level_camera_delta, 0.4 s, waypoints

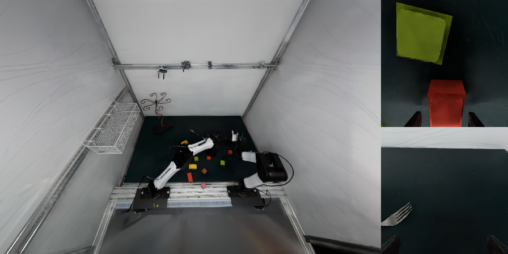R 359 797 536, -6 45 89, 100 2 5, 93. L 160 859 400, 0 100 1, 99 0 -14, 52. Camera 886, 0 77 64, 100 0 0

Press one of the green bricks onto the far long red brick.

R487472475483505500500 L493451452524500496501
